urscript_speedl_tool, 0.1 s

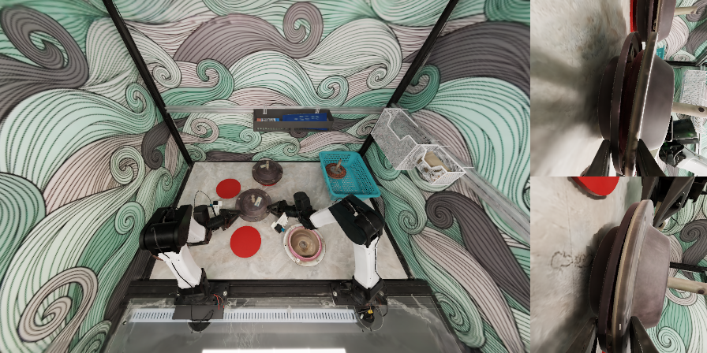R 29 744 409, -89 36 30, -34 -93 11, 26. L -139 744 384, 77 30 56, 25 -95 17, 24. Camera 795, 0 76 65, 100 0 0

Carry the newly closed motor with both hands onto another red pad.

speedl(in_tool([-0.003, 0.040, -0.016, 0.00, 0.00, 0.00]), a=5) # right
rq_move(255) # right
speedl(in_tool([0.001, 0.048, -0.010, 0.00, 0.00, 0.00]), a=5) # left
rq_move(255) # left
